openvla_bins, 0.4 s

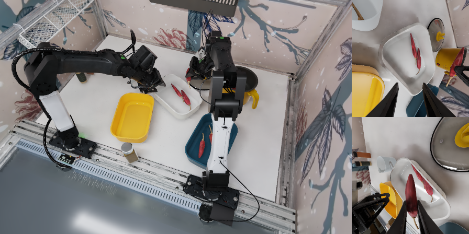R 62 -183 959, -54 28 79, 82 38 43, 22. L -74 -135 954, 49 22 84, 81 -48 -35, 46. Camera 842, 0 -56 -83

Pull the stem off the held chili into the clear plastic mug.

128 128 128 128 128 129 52 165 142 123 150 182 118 124
